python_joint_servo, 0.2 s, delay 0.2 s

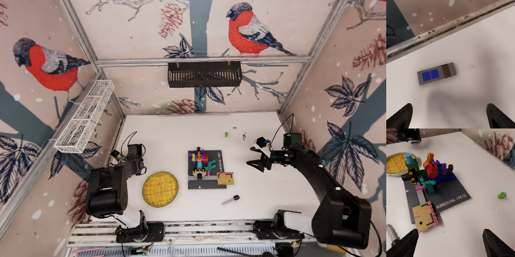R joints -9 72 48 -39 -54 -59, 283 -210 182, 37 77 -53, 90 -44 0, 76. L joints 7 91 37 -5 -31 -45, 313 431 44, 36 57 -74, 87 -50 4, 88. Camera -119 63 883, 64 0 -77, -2 -100 -1
right.servo_j([-0.150, 1.261, 0.837, -0.677, -0.947, -1.028])
right.gripper.move(0.076)
left.servo_j([0.115, 1.588, 0.641, -0.092, -0.543, -0.790])
left.gripper.move(0.088)

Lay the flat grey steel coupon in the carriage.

right.gripper.move(0.075)
left.servo_j([0.101, 1.717, 0.796, -0.284, -0.702, -1.065])
left.gripper.move(0.089)
